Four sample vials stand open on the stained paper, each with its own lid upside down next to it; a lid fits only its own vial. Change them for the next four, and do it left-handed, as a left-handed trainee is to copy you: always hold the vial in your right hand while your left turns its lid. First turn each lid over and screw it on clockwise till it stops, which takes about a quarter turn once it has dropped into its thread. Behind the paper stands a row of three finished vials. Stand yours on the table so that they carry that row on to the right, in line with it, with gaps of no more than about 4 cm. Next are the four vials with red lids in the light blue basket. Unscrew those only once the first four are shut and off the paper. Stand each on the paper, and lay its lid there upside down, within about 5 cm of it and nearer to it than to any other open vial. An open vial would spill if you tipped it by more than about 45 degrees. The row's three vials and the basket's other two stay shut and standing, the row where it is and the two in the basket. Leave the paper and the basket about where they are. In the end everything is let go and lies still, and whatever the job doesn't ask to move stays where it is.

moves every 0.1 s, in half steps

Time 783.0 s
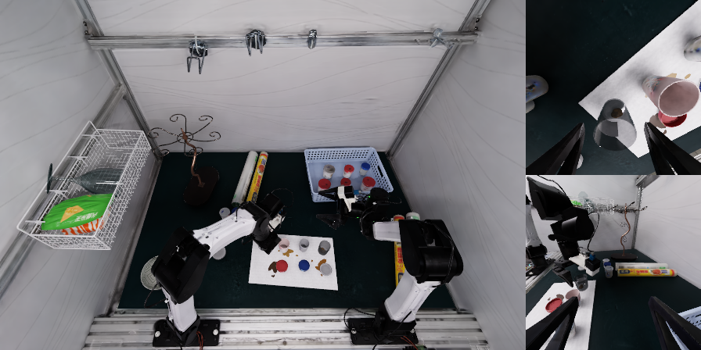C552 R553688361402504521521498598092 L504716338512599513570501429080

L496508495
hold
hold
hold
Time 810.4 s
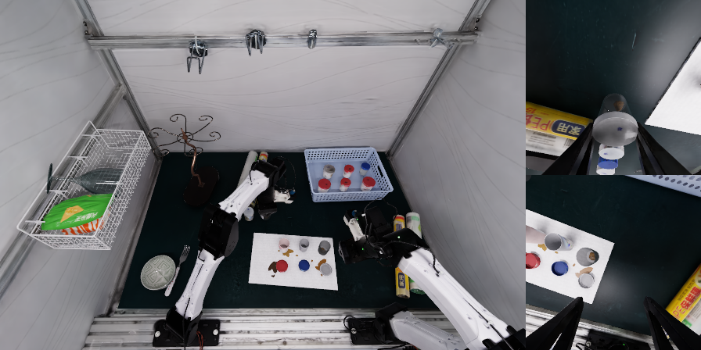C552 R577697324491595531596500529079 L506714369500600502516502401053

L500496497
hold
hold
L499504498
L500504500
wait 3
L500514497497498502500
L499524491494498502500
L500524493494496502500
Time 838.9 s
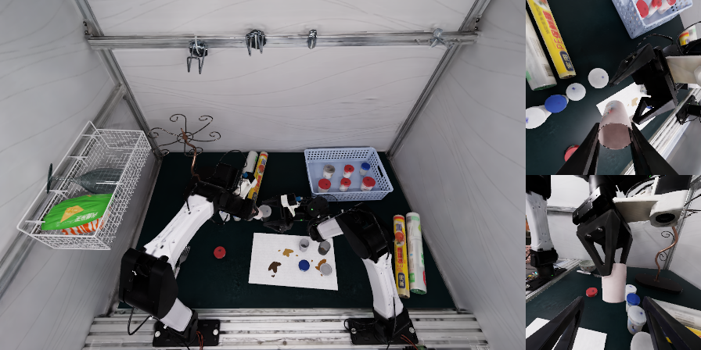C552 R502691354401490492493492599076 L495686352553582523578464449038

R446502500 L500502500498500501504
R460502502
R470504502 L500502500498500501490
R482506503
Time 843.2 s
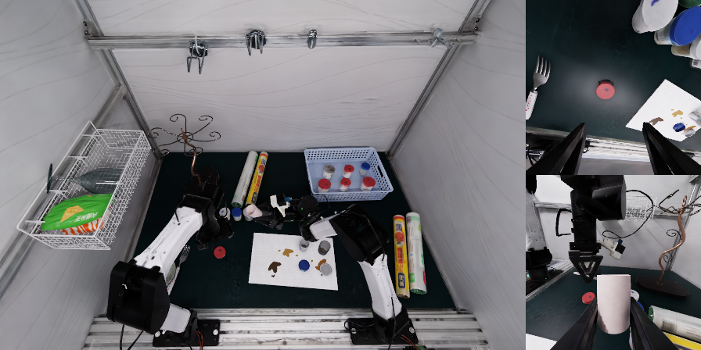C552 R495692354401491493493492599036 L465704332508600504590491542075

L480552500487454519500
L481524501495470513500
L482514496495482511500
L484514492494490509500
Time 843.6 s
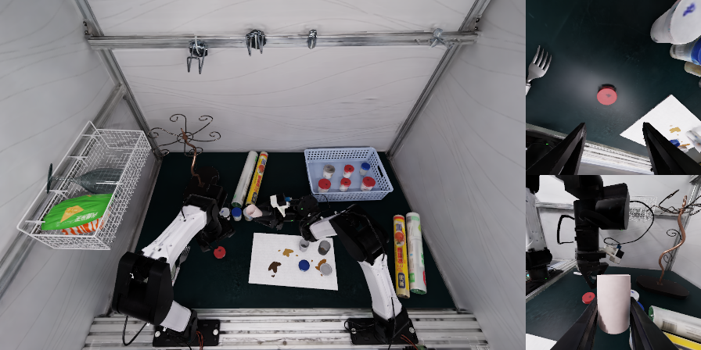C552 R495692354401491493493492599036 L464707334505600503584494554075

L485514489493494510500
L485514489493494510500
L486512488493496507500
L491510487493498507500
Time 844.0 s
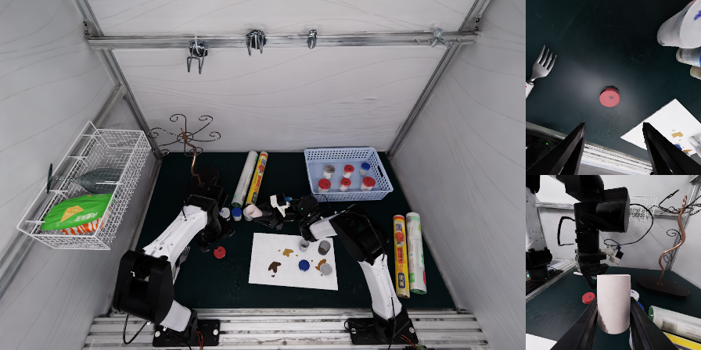C552 R495692354401491493493492599036 L463708334502600502582498557075

L493504490495500504500
L495502494
L499500496
hold
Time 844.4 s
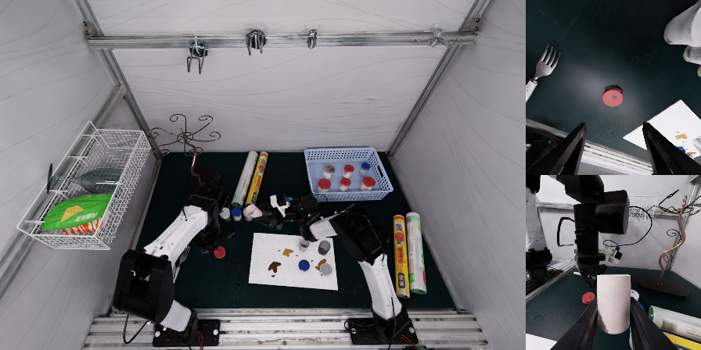C552 R495692354401491493493492599036 L462709333500600501582500557075

hold
hold
hold
L500516500
L497530500
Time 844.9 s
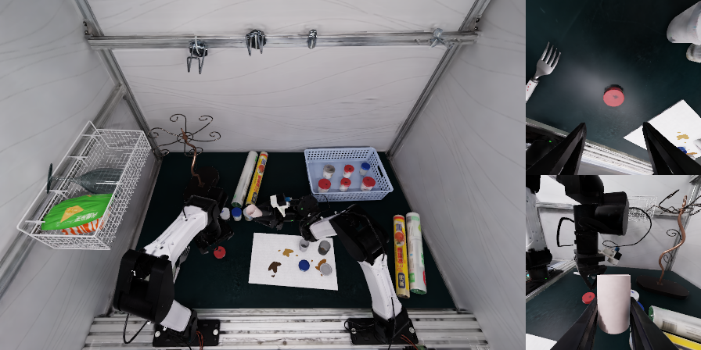C552 R495692354401491493493492599036 L462710332500600499582501557075

L498552501
L499564508
L502564516506500498500
L502558520508500497500
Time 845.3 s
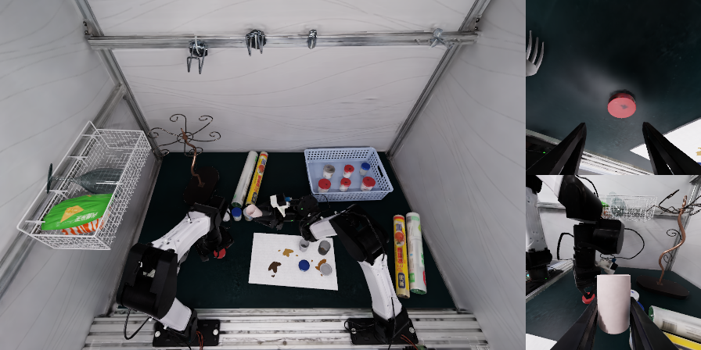C552 R495692354401491493493492599036 L461720329499600495582504557075

L504546526510500497500
L504538526512502496500
L503526525510502497500
L502518520510500497500
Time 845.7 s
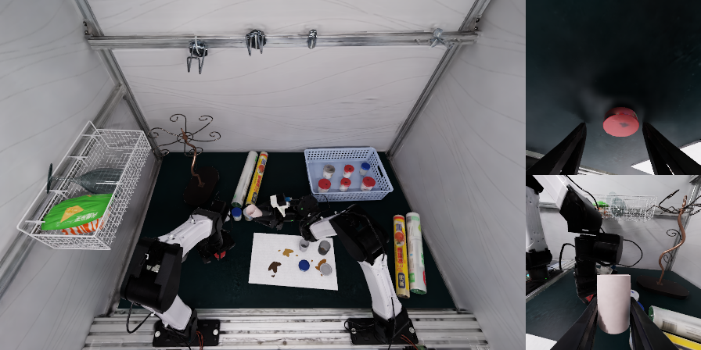C552 R495692354401491493493492599036 L461726330499600497582502556075

L501508519508500497500
L501504514506500498500
L501500514
L499500513
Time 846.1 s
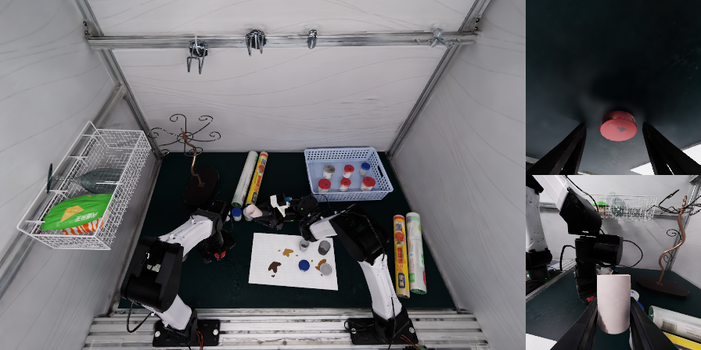C552 R495692354401491493493492599036 L462727330500600499583501556075

L499500513
L499500513
L500500510
L500500510
L500500507
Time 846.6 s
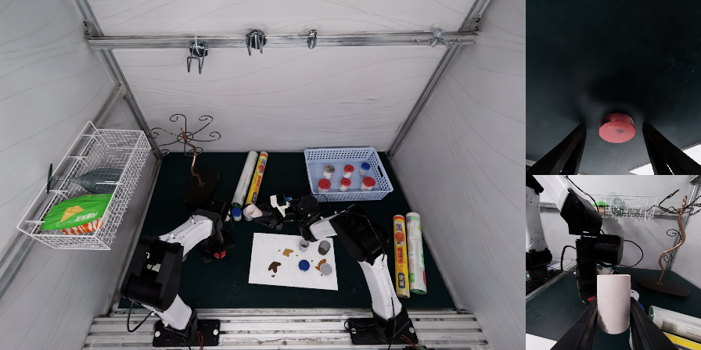C552 R495692354401491493493492599036 L461727331500600500583500556075

L501500504
hold
hold
L500500503500500500462
L500500503500500500462
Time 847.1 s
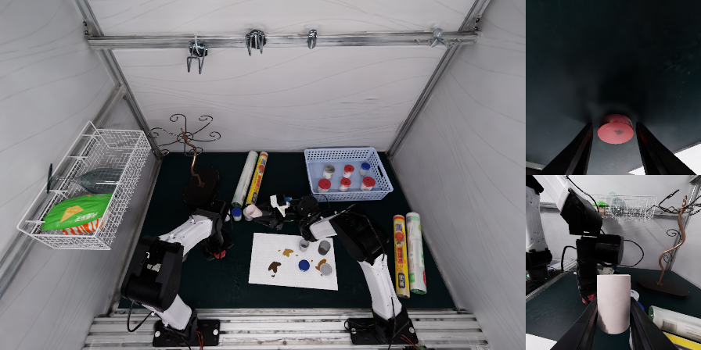C552 R495692354401491493493492599036 L461727332500600500583500556050

L500500500500500500480
hold
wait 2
L500472497499496498506
L500446497499494496500
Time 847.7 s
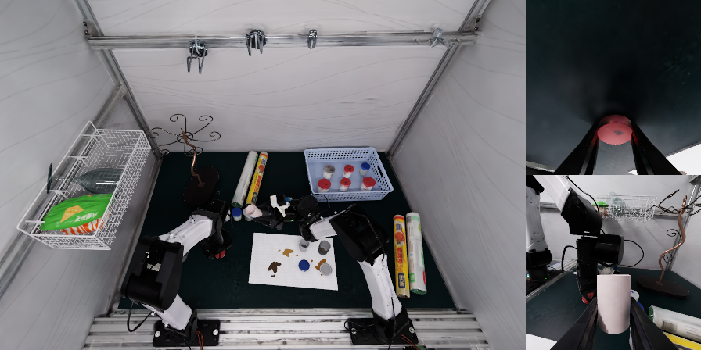C552 R495692354401491493493492599036 L461726332500600500582500557042

L503394498496468478500
L505352496495444459500
L507324490491426447500
L517322476486422439500
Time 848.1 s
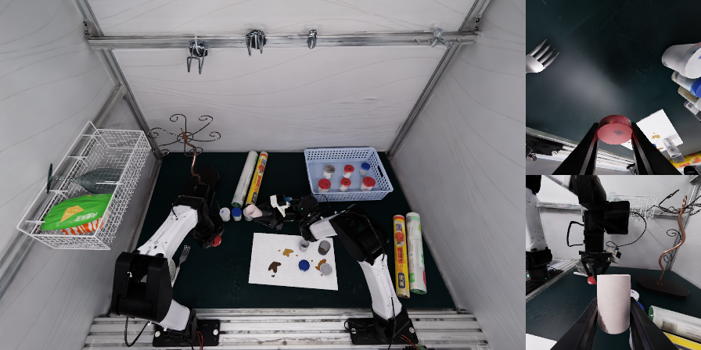C552 R495692354401491493493492599036 L459706337515599505564486575042

L535342470480428441500
L549360472478434442500
L565382488479446451500
L576398502483454456500
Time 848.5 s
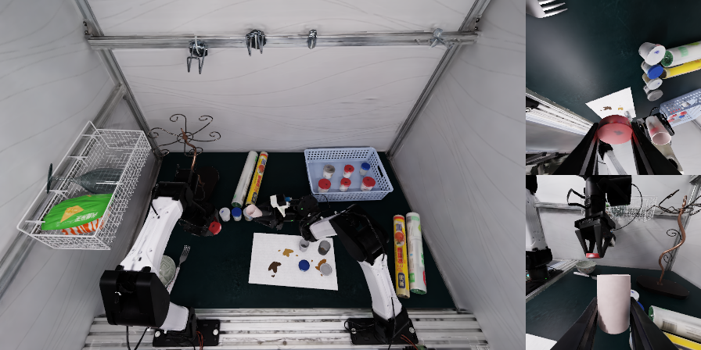C552 R495692354401491493493492599036 L463685338536593510533478592042

L588422520487468468500
L602446535485478476500
L610466547488488484500
L607472553491490487500
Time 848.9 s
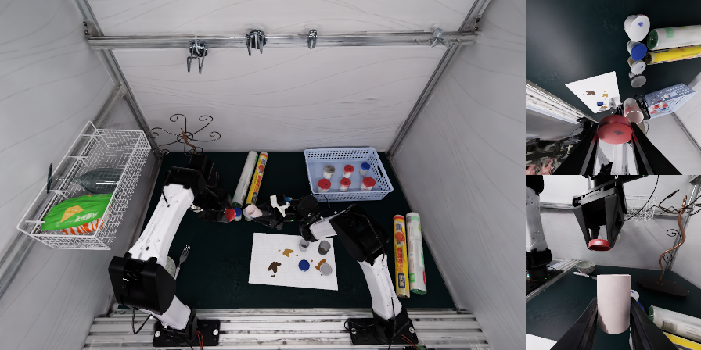C552 R495692354401491493493492599036 L477678346542590509524479595042

L591480545493490490500
L580484539497492492500
L558500522498492494500
L543510511499494496500
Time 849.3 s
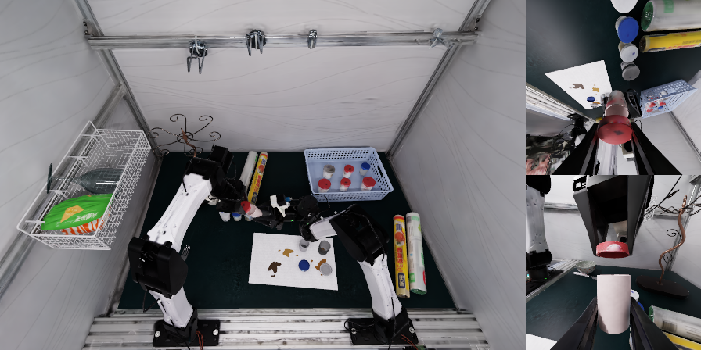C552 R495692354401491493493492599036 L488678352544589508522481596042

L528510505499494496500
L520512500
L515510497
L514506495
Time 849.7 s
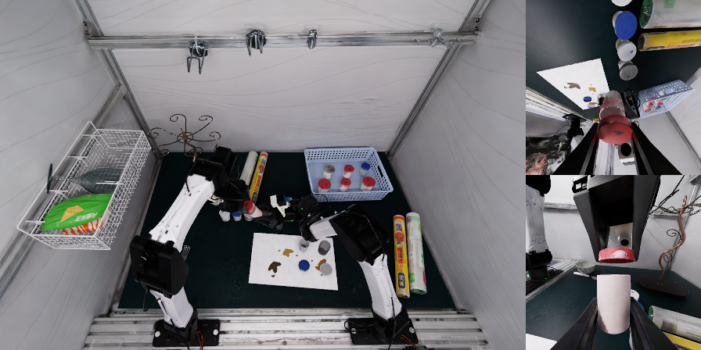C552 R495692354401491493493492599036 L490679353545589510519480596042

L513504493
L511504492
L511504492
L510504490
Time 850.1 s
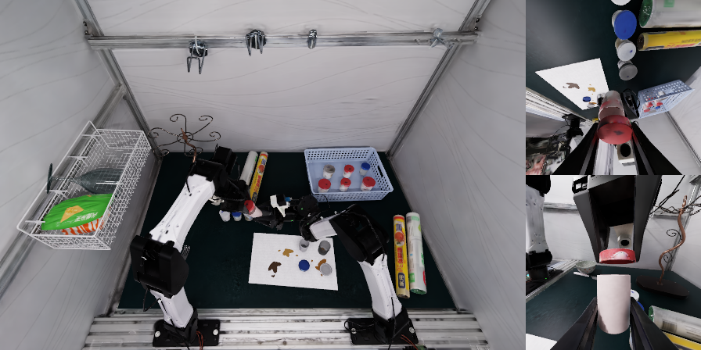C552 R495692354401491493493492599036 L491680353545589510519480596042

L509502491
L504500495
hold
hold
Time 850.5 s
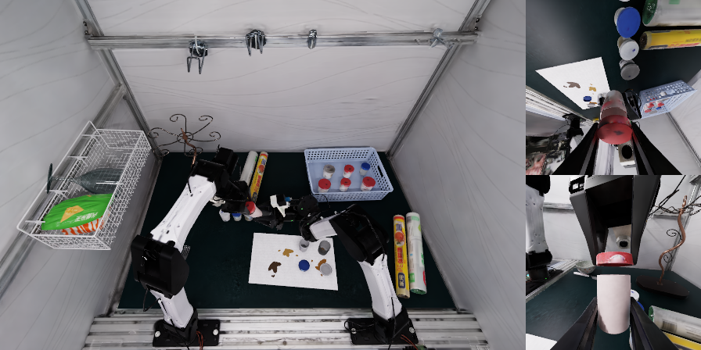C552 R495692354401491493493492599036 L491680353545589509519481596042

hold
L500500500
L499500498
L497502500500500497500
L497504500
L498502501
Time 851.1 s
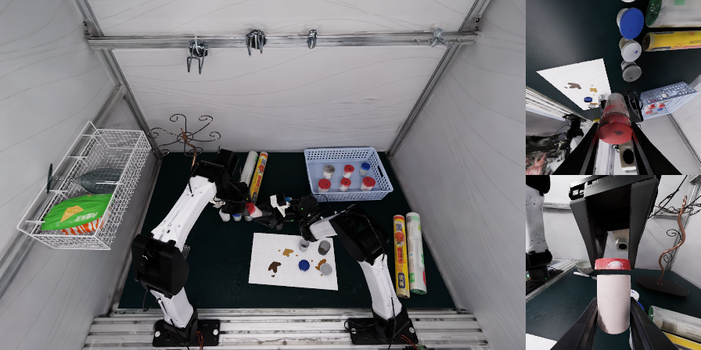C552 R495692354401491493493492599036 L491682352544589508519482597042

L500500503
L502500503
L505502504
L507502503
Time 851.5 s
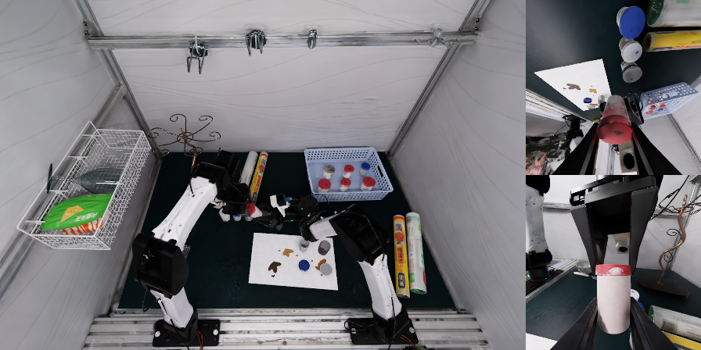C552 R495692354401491493493492599036 L492684353545589508519482596042

L507506503
L507508503
L507510503
L504508502
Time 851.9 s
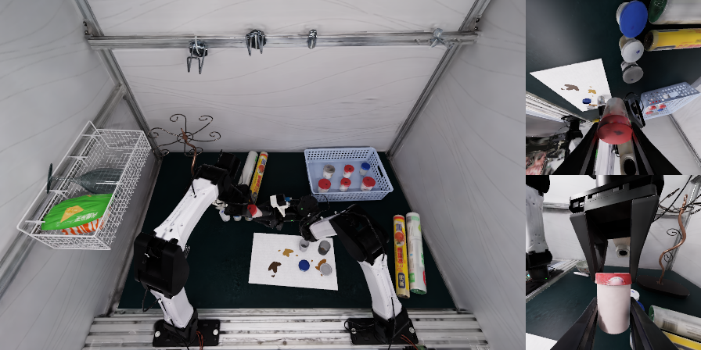C552 R495692354401491493493492599036 L493686353546588508519481596042

L504504502
R500496497
R500494497
R500494497
R500494497
R500494497
R500494497
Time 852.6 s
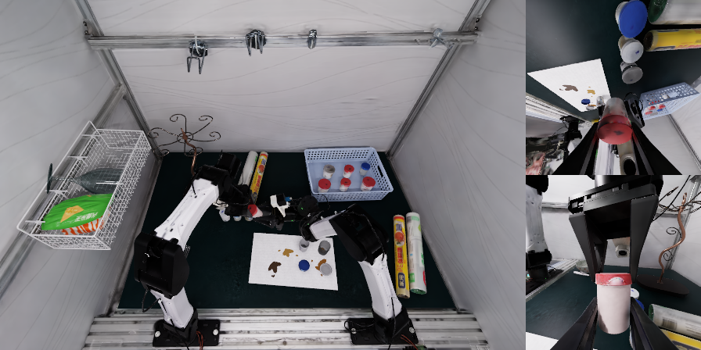C552 R495693354401492493494493600036 L493686353546588509518481596042

R500494497
R500494497
R499494498
R499494498
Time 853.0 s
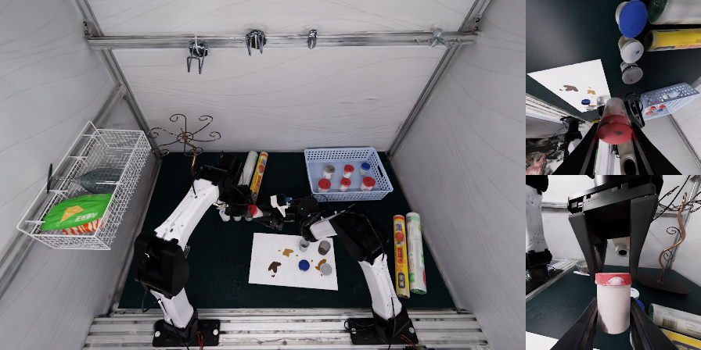C552 R495693354401492493494493600036 L493686353546588509519481596042

R499494498
R499494498
R499496498
R499496498
R500496500
R500496500
R500496500
R499496498
R500496500
hold
R500496500
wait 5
L500502500
hold
hold
hold
L503508500514528502500
L506510501531556505500
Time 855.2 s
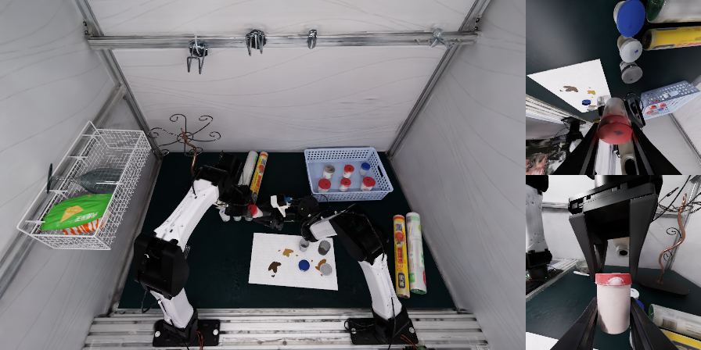C552 R495693354401491493494493600036 L493686353546588509523478595042

L506510501543582508500
R498496501 L506510501550596511500
R498496501 L504510499554602513500
R498496501 L504512499555606515500
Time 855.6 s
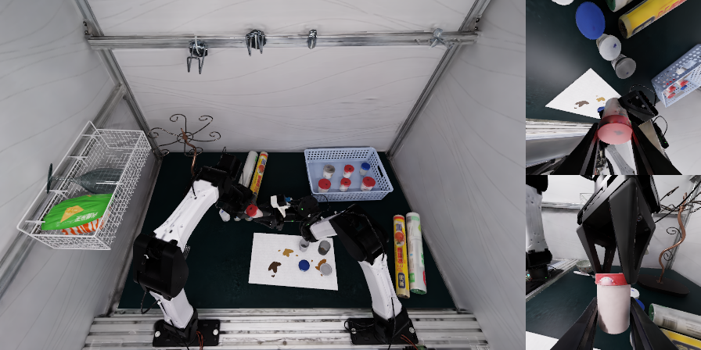C552 R495693354401491493494493600036 L493686353546588510559460570042

R498496501 L506514498557608514500
R498496501 L506514498555610515500
R500494500 L505516496555610515500
R500494500 L505516496556610516500
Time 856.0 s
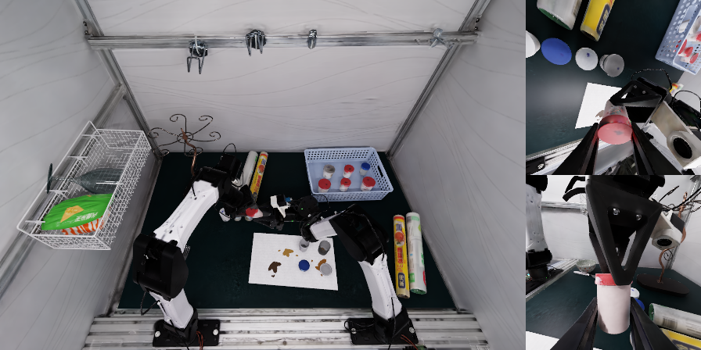C552 R495693354401492493494493600036 L494686353547588511585452521042

R500494500 L505516496556612516500
R500494500 L505518496556612516500
R498494501 L505518496556612516500
R498494501 L503520498556610516500
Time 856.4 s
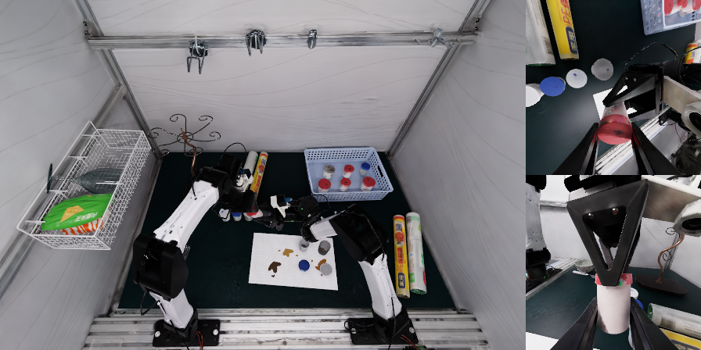C552 R495693355401491495495491600036 L494686354547587512585458468043

R499494498 L500500500500500500500
R500496493497496500490 L500500500500500500500
R500498493497494500490 L499502498494492499500
R499498496
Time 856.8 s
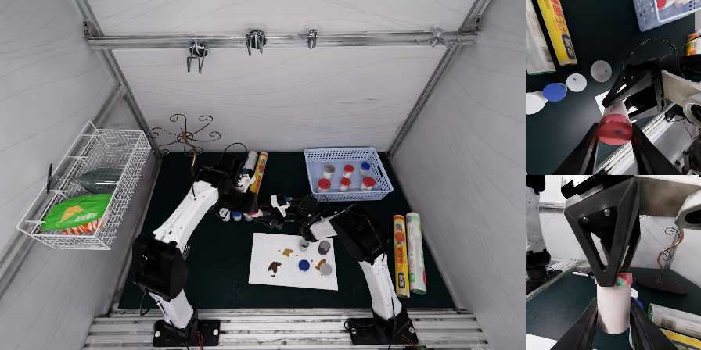C552 R495692355401491494494493600036 L494685353547587512584459464042

L500504503
L501504504
L501504504
L501502504
L501502504503502500536
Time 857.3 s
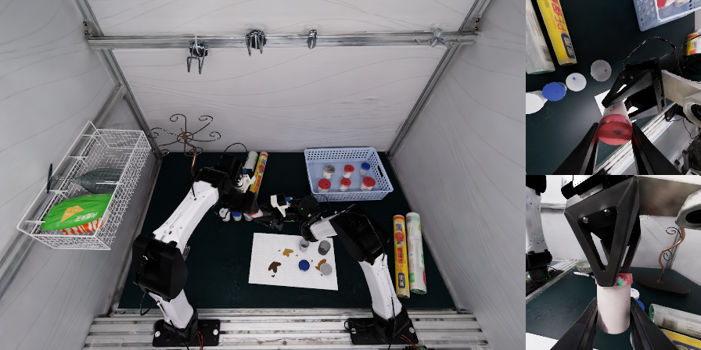C552 R495692354401491493493493600036 L494685353548587512584459464049

L501502504503502500536
R501508502 L499502506503502500521
R506534505490502493490 L500498507
R506548508485504489490 L499498506
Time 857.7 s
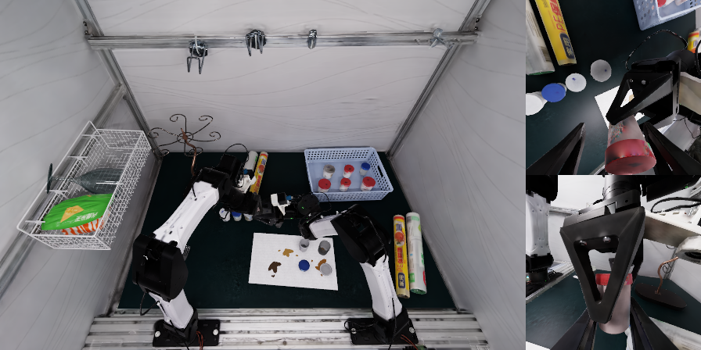C552 R494686353401487491492486599036 L495686353547587512583460462077

R506546508486504491490 L501498504
R504544505486502491490 L497494502512492496500
R502534506490502493490 L494492499525486490500
R501528504492502496490 L494488495531484488500
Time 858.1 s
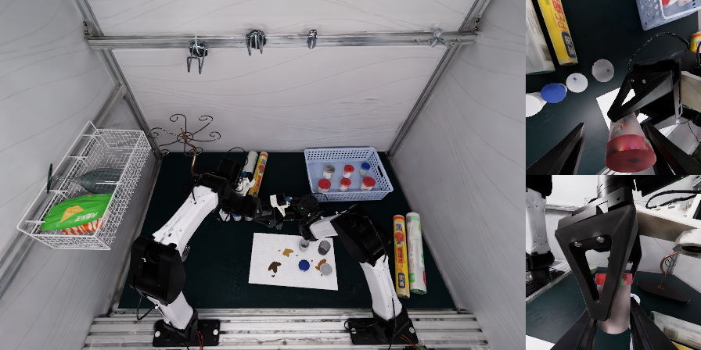C552 R495690353401491491492490599036 L494689352548587516584461463077

R501520504495502496490 L496466501536484484500
R502508506 L503460510528488487500
R502500506 L504468516520490490500
R501498504 L506478515511492495500
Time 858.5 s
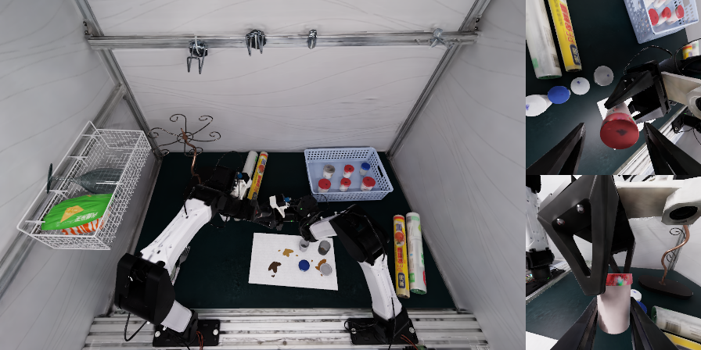C552 R495692353401492491492493599036 L493686352550582528584462462077

R500498503 L505486506506494495500
L503486500504496495500
L500486500504496495500
L500486500
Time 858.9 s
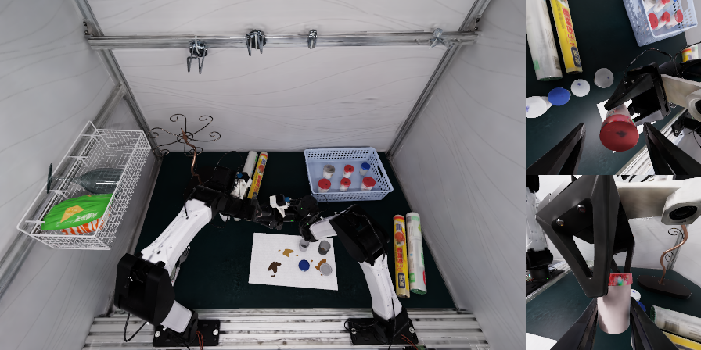C552 R495692354401492492493493599036 L493686353550581530584461463077

L500486500
L500492500
hold
hold
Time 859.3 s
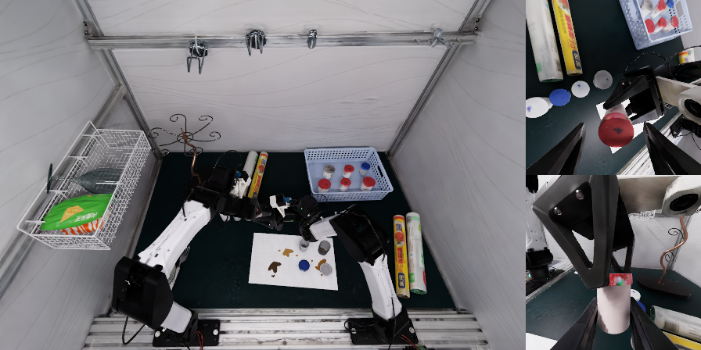C552 R495692354401492492493492599036 L493684353551580531584461463077

hold
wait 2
L502500499498500501460
L502500499498500501460
L500500500498500501476
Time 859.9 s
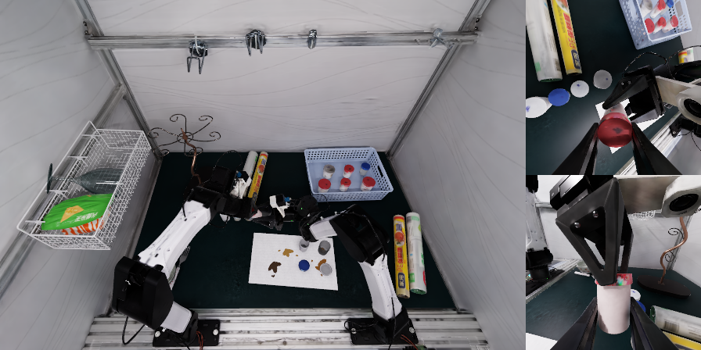C552 R495692354401492492493493599036 L494684353551580531584460463042

L498500501498500501493
L500500500498500501493
L498500501498500501493
L499500498501504502490
L498500497501508502490
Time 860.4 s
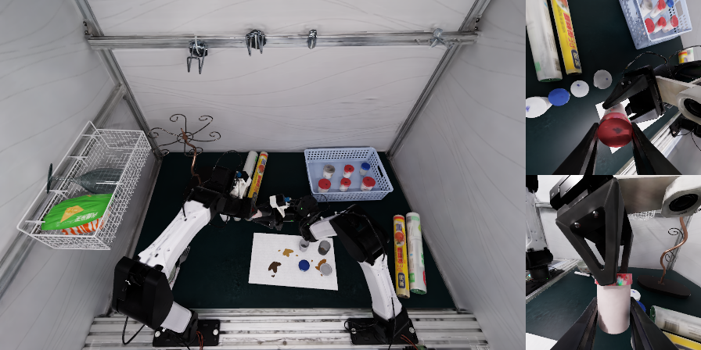C552 R495692354401492492493493599036 L494684353551580531584461463042

R500498500501500502534 L498500497504512502504
R500498500501500502534 L500500497504514502500
R500498500500500500524 L503498498506516501490
L504496502509518499490
